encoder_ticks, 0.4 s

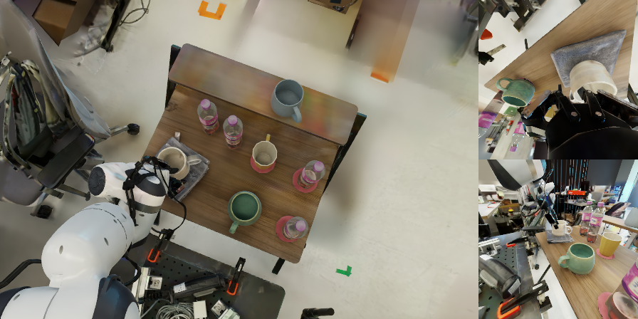R joints 32 27 -9 -129 -63 156 113, 525 177 104, 35 -31 -89, 51 85 -9, 44. Camera 391 -90 1264, 22 10 -97, 40 -91 0
2410,2357,1941,580,1326,3828,3336,44

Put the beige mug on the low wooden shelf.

2406,2381,1935,602,1306,3852,3346,44
